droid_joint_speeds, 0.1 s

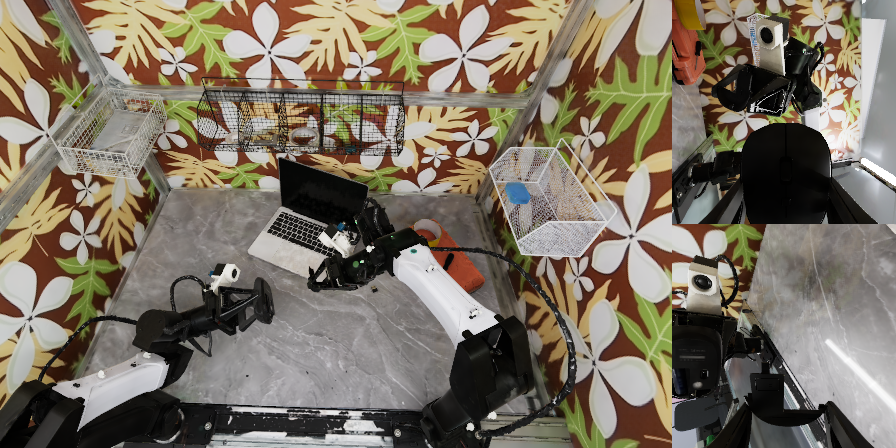R joints 25 92 78 -53 -52 10, 257 -30 221, -12 81 -57, 38 -49 -78, 52. L joints -20 64 9 76 51 -107, 198 90 258, 27 -94 22, -5 22 98, 56. Camera -88 -75 888, 61 1 -79, 3 -100 0

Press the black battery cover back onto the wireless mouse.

[0.03, -0.39, -0.34, 0.26, -0.58, 0.67, 0.47, 0.00, 0.00, 0.00, 0.00, 0.00, 0.00, 0.51]
